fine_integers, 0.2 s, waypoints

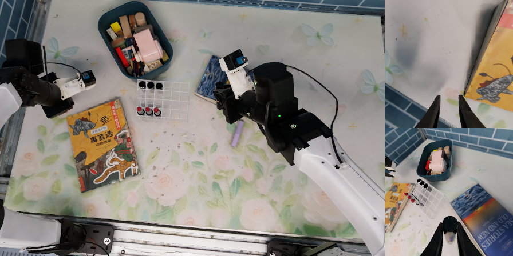R 390 -45 150, 49 58 -65, 62 -76 -21, 19. L 366 378 56, 21 4 -98, -83 -53 -19, 27. Camera 152 5 750, 23 2 -97, 9 -100 0
39008,-4487,14975,-23988,-7260,-9709,1920,36594,37805,5624,-26231,14541,-2461,2687

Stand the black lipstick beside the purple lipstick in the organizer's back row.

40470,-155,17288,-21757,-8326,-12085,1286,36582,37804,5611,-26235,14541,-2456,2684
